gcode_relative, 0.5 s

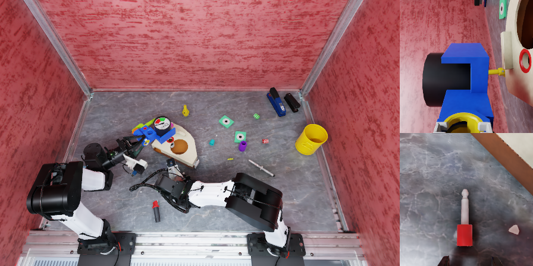R 234 65 21, 57 21 -79, 36 -93 2, 29. L 357 195 149, 63 -77 -6, -1 7 -100, 36. Camera -83 -38 924, 52 1 -85, 1 -100 -1

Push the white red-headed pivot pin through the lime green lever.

T1 G91 G1 X6.5 Y2.5 Z-8.6 A0.0 B0.0 C0.0 S28.8
T2 G91 G1 X0.0 Y0.0 Z0.0 A0.0 B0.0 C0.0 S0.0
